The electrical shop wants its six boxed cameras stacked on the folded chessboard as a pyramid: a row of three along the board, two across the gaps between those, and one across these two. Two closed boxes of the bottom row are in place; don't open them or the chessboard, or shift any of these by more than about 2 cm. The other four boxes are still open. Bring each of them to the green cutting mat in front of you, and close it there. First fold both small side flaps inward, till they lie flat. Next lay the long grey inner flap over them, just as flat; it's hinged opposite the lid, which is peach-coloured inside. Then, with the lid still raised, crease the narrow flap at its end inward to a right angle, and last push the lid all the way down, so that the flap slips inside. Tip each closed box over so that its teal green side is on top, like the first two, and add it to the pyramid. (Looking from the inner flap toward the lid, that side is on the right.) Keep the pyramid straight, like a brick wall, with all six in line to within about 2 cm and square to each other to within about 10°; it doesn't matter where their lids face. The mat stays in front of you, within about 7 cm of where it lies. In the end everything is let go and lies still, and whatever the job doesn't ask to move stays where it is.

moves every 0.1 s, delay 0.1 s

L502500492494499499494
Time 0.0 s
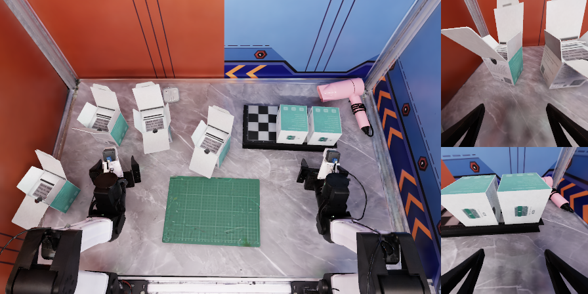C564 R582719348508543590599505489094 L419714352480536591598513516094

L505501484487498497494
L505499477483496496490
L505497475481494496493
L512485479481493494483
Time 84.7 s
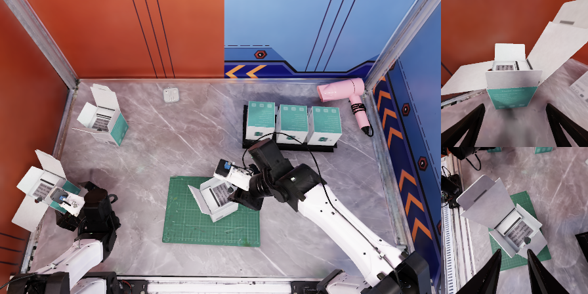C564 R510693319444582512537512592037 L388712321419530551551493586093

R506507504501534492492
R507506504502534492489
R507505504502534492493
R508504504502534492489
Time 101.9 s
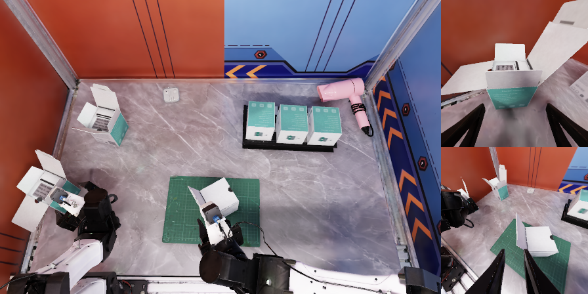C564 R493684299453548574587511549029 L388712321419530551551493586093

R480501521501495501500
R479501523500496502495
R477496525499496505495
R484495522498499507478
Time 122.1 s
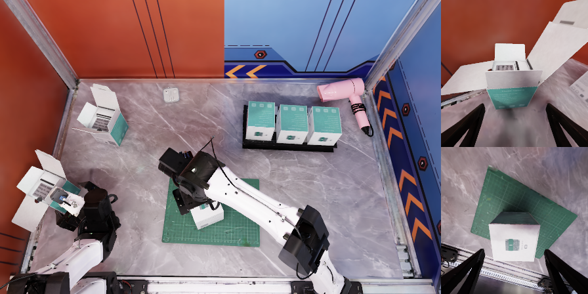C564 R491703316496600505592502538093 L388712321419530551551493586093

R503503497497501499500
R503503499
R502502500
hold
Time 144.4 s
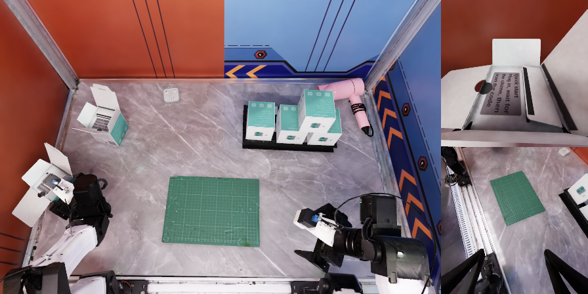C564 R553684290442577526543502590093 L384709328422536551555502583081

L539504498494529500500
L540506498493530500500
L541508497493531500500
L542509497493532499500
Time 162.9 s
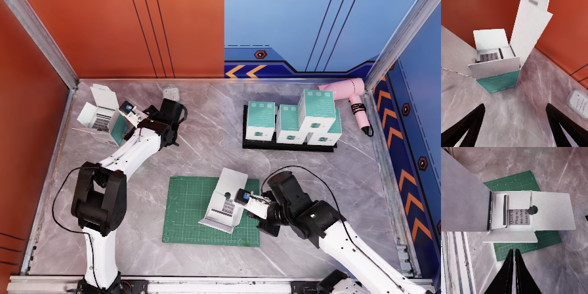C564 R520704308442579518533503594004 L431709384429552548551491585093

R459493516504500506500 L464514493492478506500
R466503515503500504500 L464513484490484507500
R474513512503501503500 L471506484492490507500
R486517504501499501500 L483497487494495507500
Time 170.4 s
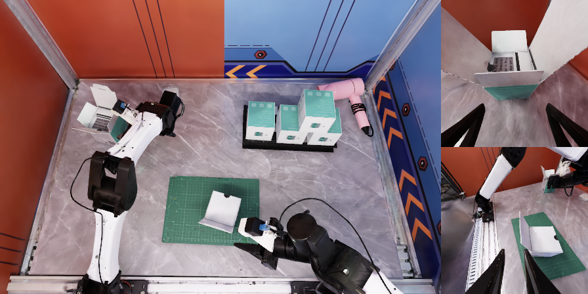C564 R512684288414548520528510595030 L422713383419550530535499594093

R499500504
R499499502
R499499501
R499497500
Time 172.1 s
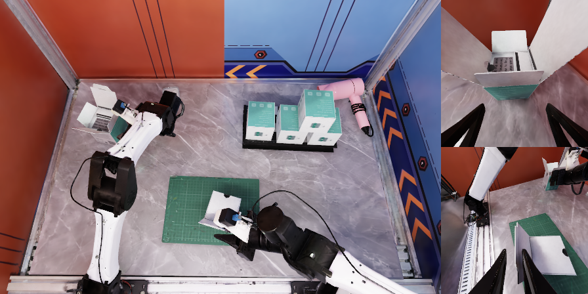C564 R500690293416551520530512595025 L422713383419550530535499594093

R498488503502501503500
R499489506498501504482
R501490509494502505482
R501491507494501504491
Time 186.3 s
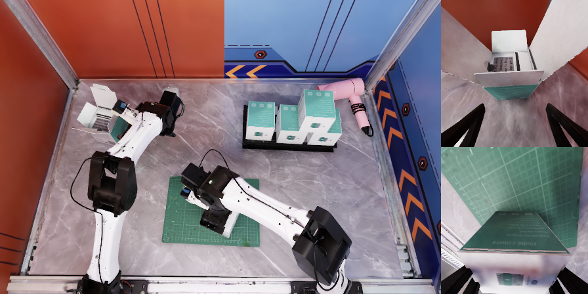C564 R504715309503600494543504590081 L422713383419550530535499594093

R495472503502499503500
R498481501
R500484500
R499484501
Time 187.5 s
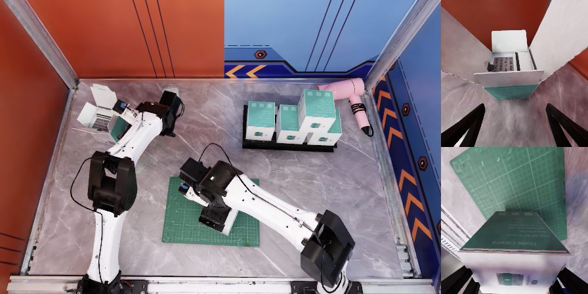C564 R502708310500600497542503590081 L422713383419550530535499594093

hold
R501498508504503503500
R502495515509505505500
R502493521513508508500
R502494523515509509500
R508493527516512510500
R512492529518514510500
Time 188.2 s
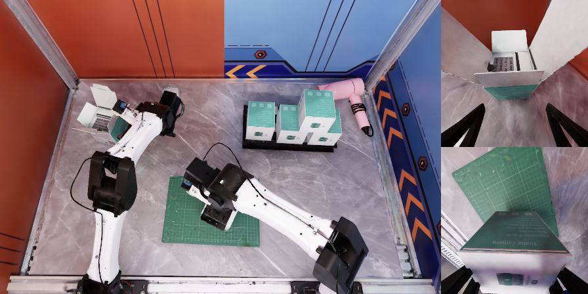C564 R504704313493599509547496588081 L422713383419550530535499594093

R515489530519515512500
R515487532521515513500
R513486533521515514500
R511486535522515514500
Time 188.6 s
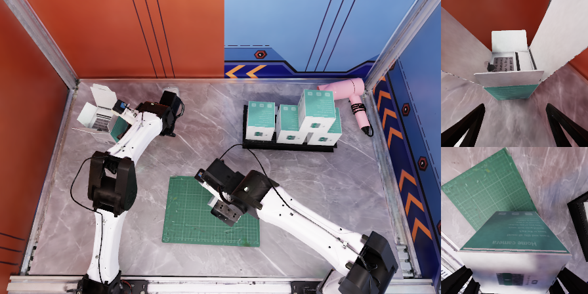C564 R512699317486595526558487580081 L422713383419550530535499594093

R510487536523515514500
R510487537523516515500
R510486537524516516500
R510484538525516517500
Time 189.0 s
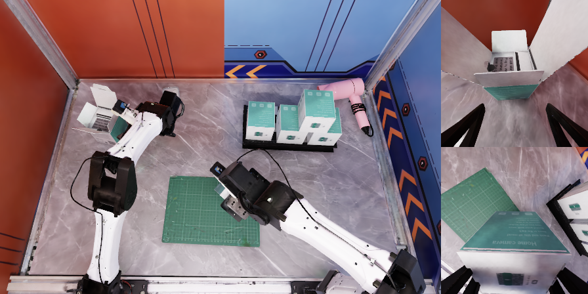C564 R518697322481588544569480570081 L422713383419550530535499594093

R510483539526516517500
R510481540526516518500
R510480540527516518500
R511478539528517518500
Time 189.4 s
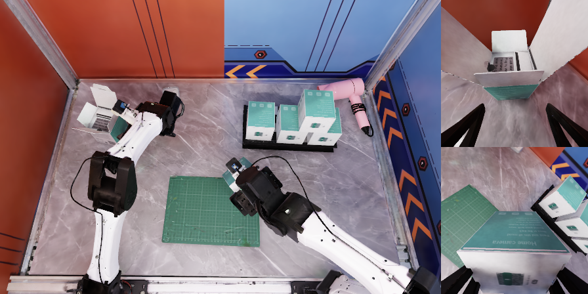C564 R524696327479576561579477557081 L422713383419550530535499594093

R511476538528517519500
R512473538528517520500
R514470538529517520500
R515468536530517520500
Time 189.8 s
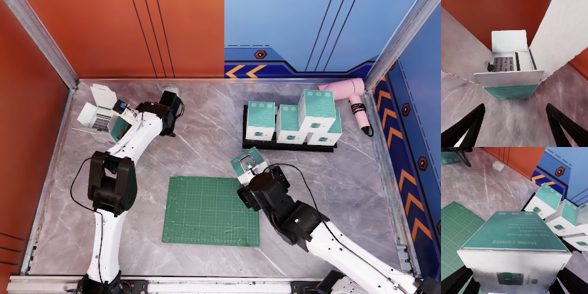C564 R531695333481560578588476540081 L422713383419550530535499594093

R515466534530517521500
R516463533531517522500
R518460532531517522500
R520457530532517522500
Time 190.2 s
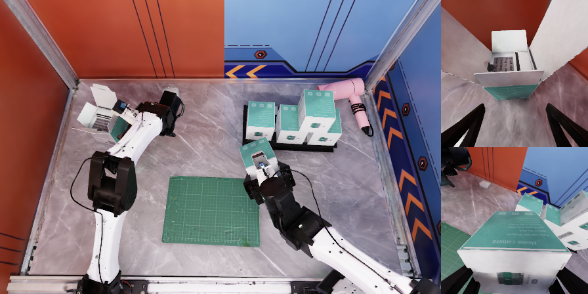C564 R535694338485544588594479527081 L422713383419550530535499594093

R521456528532517522500
R521458525532517522500
R522462523531517522500
R523465520529516521500
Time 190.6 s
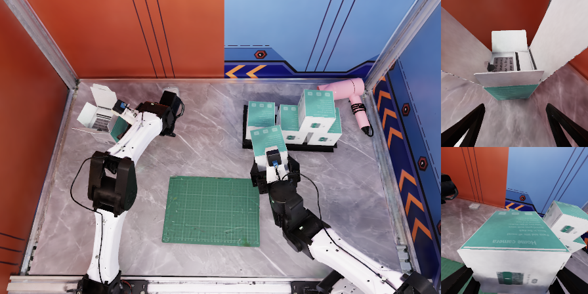C564 R540688343493523597599486511081 L422713383419550530535499594093

R520467515525513518500
R516473512520510514500
R513480508516508511500
R511489507512506509500
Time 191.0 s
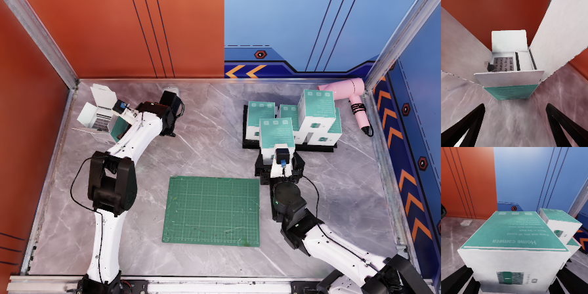C564 R544684347500509600600494501081 L422713383419550530535499594093

R511495506509506507500
R511498506508505506500
R510498506507505505500
R510499505507505505500
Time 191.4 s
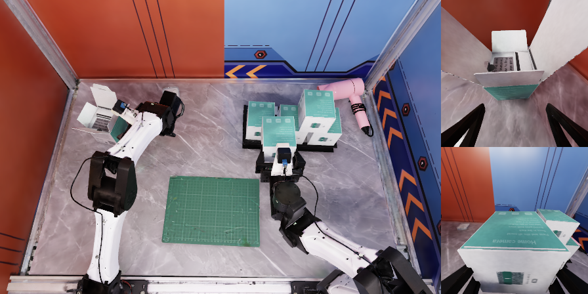C564 R545686348503508600600495498081 L422713383419550530535499594093

R509497504507504505500
R508495503508504505500
R508493502508504505500
R507492502508503505500
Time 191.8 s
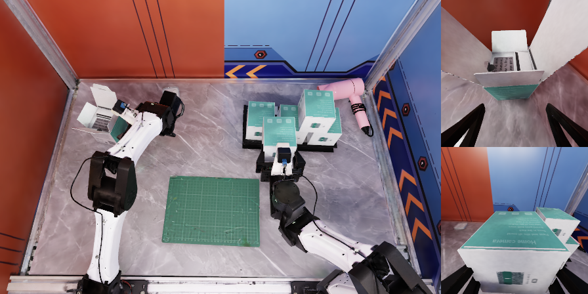C564 R545687349504508600600495496081 L422713383419550530535499594093

R507492501507503505500
R507493501507503505500
R506492501507502505500
R504489502507502505500
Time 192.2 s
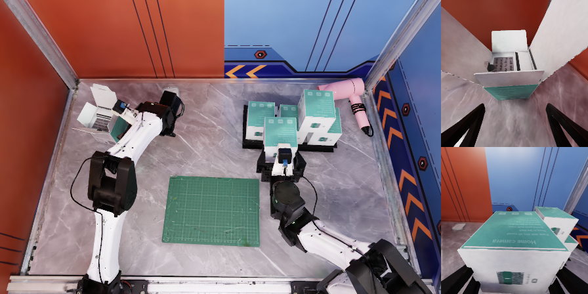C564 R547689349506508599600495495081 L422713383419550530535499594093

R502485501507501505500
R500483501507500505500
R499487500505500504500
R499491500504500503500
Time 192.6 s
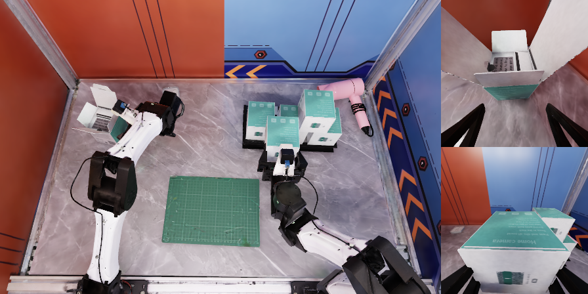C564 R547687349507504600600498493081 L422713383419550530535499594093

R499494500
R499497500
hold
hold
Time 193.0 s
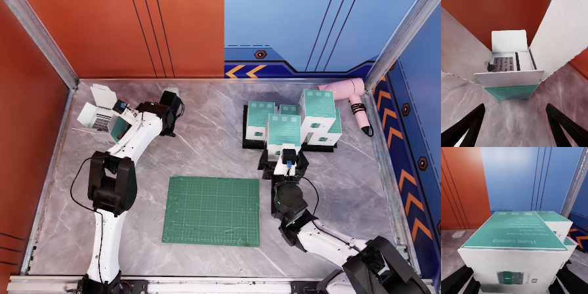C564 R547685349507501600600500493081 L422713383419550530535499594093

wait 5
R495498509500495500500
R492495518501492501500
R494496529501492500500
R495498537501494500500
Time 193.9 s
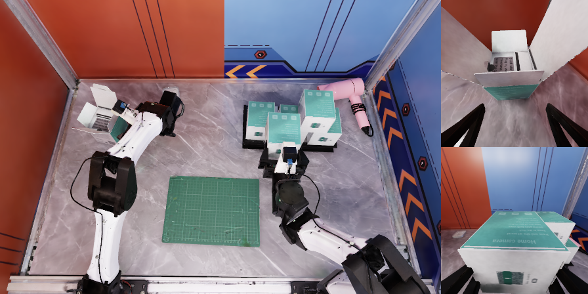C564 R548685353505501600600500495081 L422713383419550530535499594093

R495501540500496500500
R496502540499496499500
R497499540500497500500
R499498540
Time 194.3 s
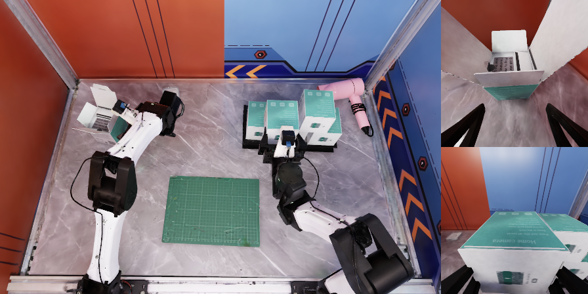C564 R548687365504503600600499496081 L422713383419550530535499594093

R500498538501498500500
R500499536501499500500
R500501525502499501500
R500502516503499501500
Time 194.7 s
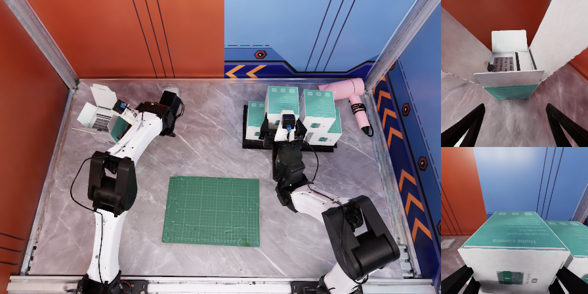C564 R550687377505501600600500495081 L422713383419550530535499594093

R500508506501498501500
R500509502501499501500
R500507501
R500507500
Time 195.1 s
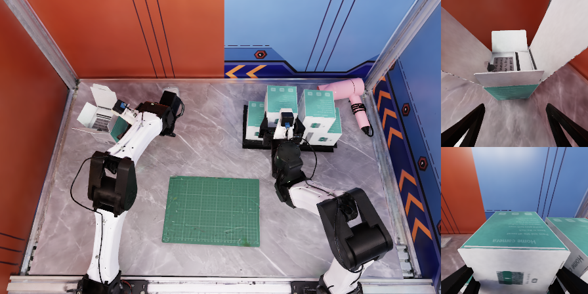C564 R550690378505503600600499495081 L422713383419550530535499594093

R500511500501499500500
R501514499
R502511499500500500514
R504507499500501500513
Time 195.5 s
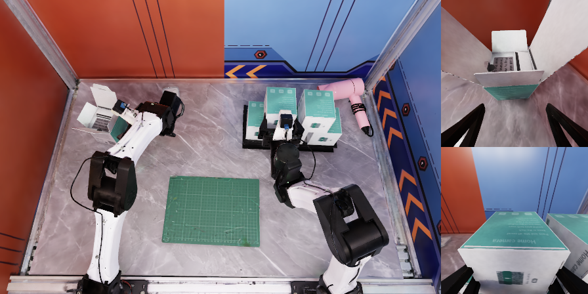C564 R550693378505502600600500495084 L422713383419550530535499594093

R502504492499500500509
R499510485496498498500
R499513479494497497500
R499510476494497497500
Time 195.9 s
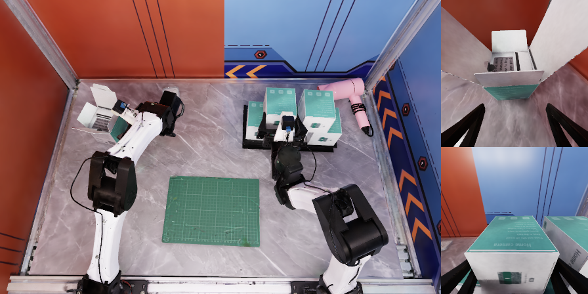C564 R550691376504499600600501496093 L422713383419550530535499594093

R497507476495497498500
R496507476495497498500
R497511482494497497500
R497511484494498497500
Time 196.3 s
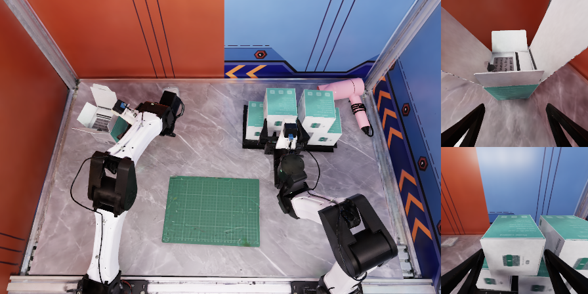C564 R550689369502498600600501498093 L422713383419550530535499594093

R498511485494498497500
R497512484494497497500
R497512484494498497500
R497513486494498497500
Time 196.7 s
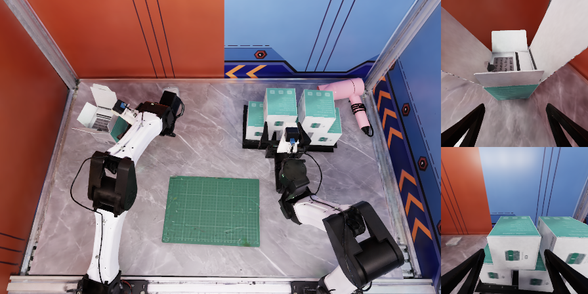C564 R550687366501497600600502499093 L422713383419550530535499594093

R497514486494498497500
R498514487494498497500
R499514488494498497500
R498514491494498497500
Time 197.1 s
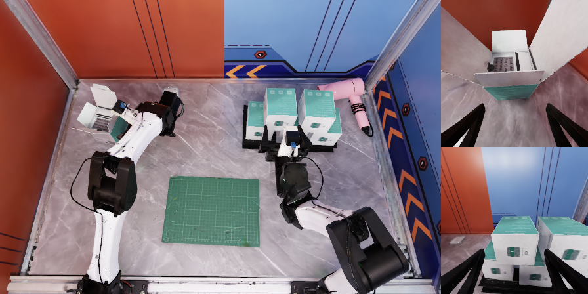C564 R549686364500497600600502501093 L422713383419550530535499594093

R498515493494499497500
R497517494493499497500
R497517494493499497500
R498517495493499497500
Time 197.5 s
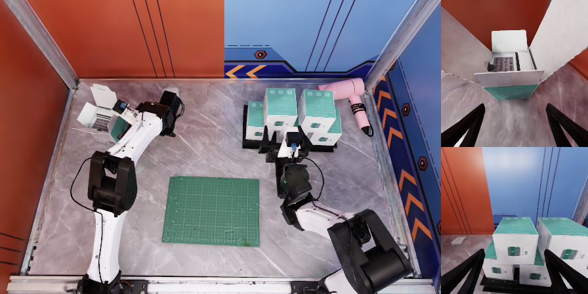C564 R549686363499496600600502501093 L422713383419550530535499594093

R499518495493499497500
R500517496494499497500
R499514498495499497500
R499509499496499498500
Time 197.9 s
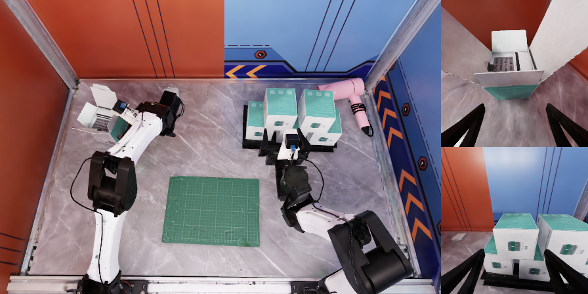C564 R549689362499500600600500501093 L422713383419550530535499594093

R499504500
hold
hold
hold
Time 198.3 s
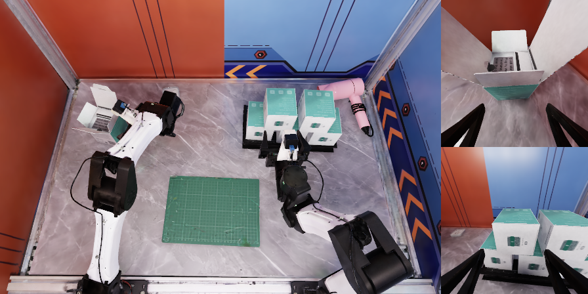C564 R549690362499503600600499501093 L422713383419550530535499594093

hold
hold
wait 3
R502498491498495498500 L490508501499497501500
R503497482494489495500 L480516502497495501500
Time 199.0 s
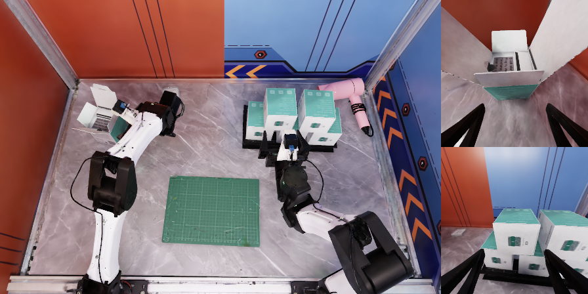C564 R549690361497503600600499503093 L422713383419550530535499594093

R502498473491484492500 L481515502497495501500
R502501472488482490500 L486512501498497501500
R498511471485480487500 L496504500
R496521471482478485500 L502500501
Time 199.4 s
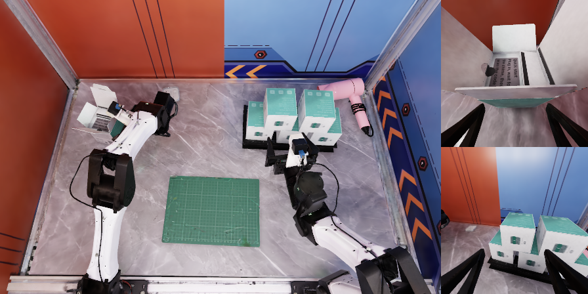C564 R550682353482506598598496518093 L416717383417550525530503595093

R495525469481477485500 L503500501
R495527468480477485500 L503500501
R494526466480477485500 L499500502501500500500
R494523466480476485500 L495501502501499500500
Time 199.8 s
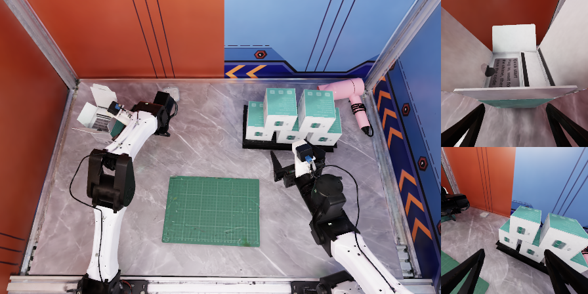C564 R551684343465522591592488538093 L416717384417550525530502595093

R494516466482476486500 L493502505
R494510466483476487500 L492502509502499500500
R494510464484476488500 L483502509
R495510463483476488500 L475503509502498500500
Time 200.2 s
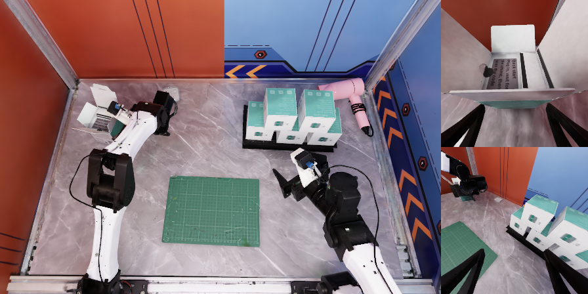C564 R550684335451538578580485558093 L415717385417550526530500595093

R496510462483476488500 L477504505
R496508460483475489500 L483503501500498500500
R496507459484475489500 L493501500
R497509458483475490500 L499498501
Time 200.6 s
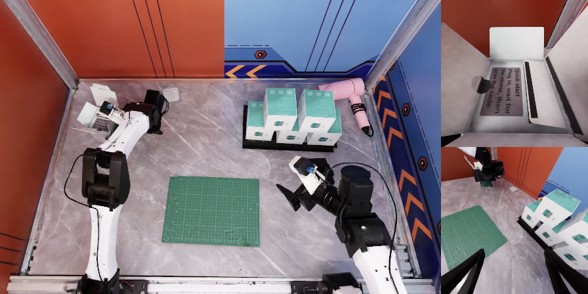C564 R550683326442553562565485574093 L409719385417550523527500596093

R497510457483475490500 L499498501500501500482
R498510457482475490500 L499498501500501500482
R498507456483475490500 L499498500499501500489
R499505455483476491500 L499498500499501500494
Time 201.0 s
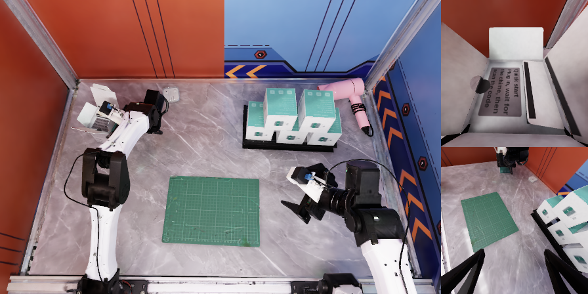C564 R549684317437566541546490588093 L409719386417550524528500596081

R499505454483476491500 L499497498498500500494
R499504454483476492500 L499496495498500500494
R499504464486482494500 L498496495498499500504
R500503474489488497500 L502490493
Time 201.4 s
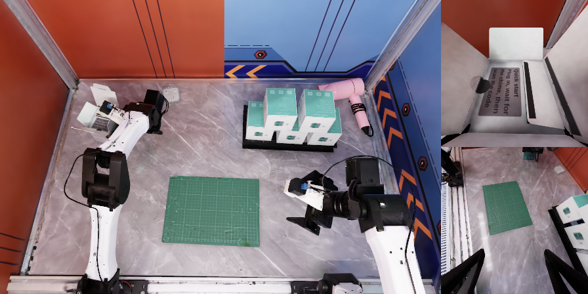C564 R549684308438575520527497596093 L409719386417550524528500596081

R500503482492493499500 L504484491497500500500
R500502489494496499500 L506480490497500500500
R499501493495497500500 L506480490497500500500
R499500495495498500500 L506477493
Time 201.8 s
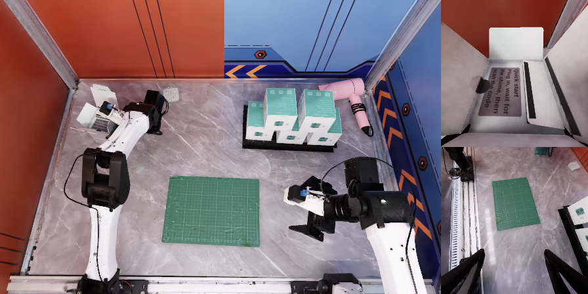C564 R549684305438577515523499597093 L409719384416550522527503596081

R499500496496498500500 L506475496501500499500
R499500497 L507473499
R500500498 L507471501505500500500
L507469502506500500500
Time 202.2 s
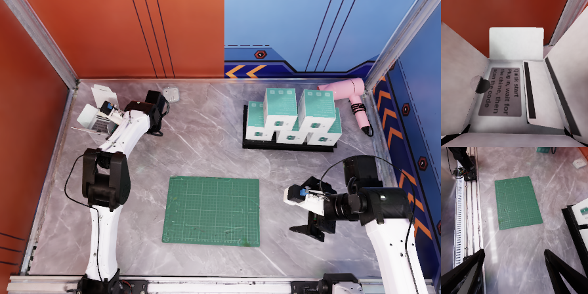C564 R548685304438577511521503598093 L411718383417552521528507596081

L507468503507500500500
L505468504508500500500
L504468504508500501500
L503468504508499501500
